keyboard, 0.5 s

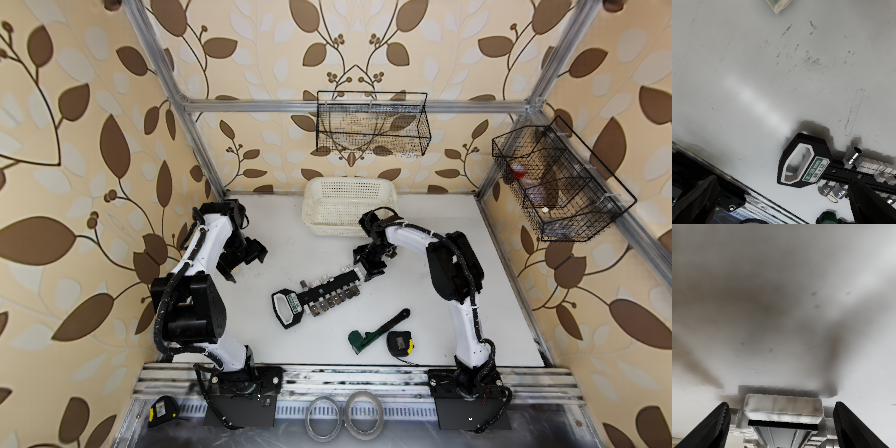R 83 868 481, -34 94 -11, 46 7 -88, 69. L -275 734 413, 2 100 -5, 70 2 71, 89. Camera 890, -1 78 62, 100 1 0

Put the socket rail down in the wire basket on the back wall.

R> d22 r28 i13 e1 j8 x41
